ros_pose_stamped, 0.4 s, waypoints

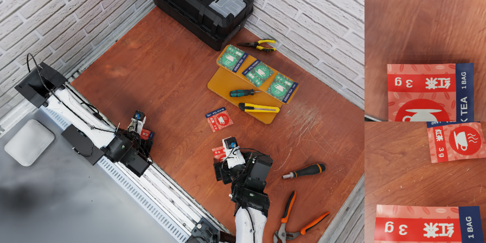R 233 -138 95, 32 57 -76, 87 -49 0, 77. L 79 151 45, 40 17 -90, 37 -93 -1, 88. Camera 32 -116 957, 22 20 -96, 66 -75 0
right_pose: {position: {x: 0.2329, y: -0.1382, z: 0.0955}, orientation: {x: -0.811, y: -0.471, z: -0.299, w: 0.176}}
right_gripper: {position: 0.0772}
left_pose: {position: {x: 0.0787, y: 0.1511, z: 0.0447}, orientation: {x: -0.958, y: -0.182, z: -0.216, w: 0.049}}
left_gripper: {position: 0.0877}

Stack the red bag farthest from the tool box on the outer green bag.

right_pose: {position: {x: 0.3798, y: -0.1398, z: 0.1709}, orientation: {x: -0.906, y: -0.263, z: -0.319, w: 0.094}}
right_gripper: {position: 0.0715}
left_pose: {position: {x: 0.0787, y: 0.1513, z: 0.0447}, orientation: {x: -0.958, y: -0.181, z: -0.216, w: 0.049}}
left_gripper: {position: 0.0888}
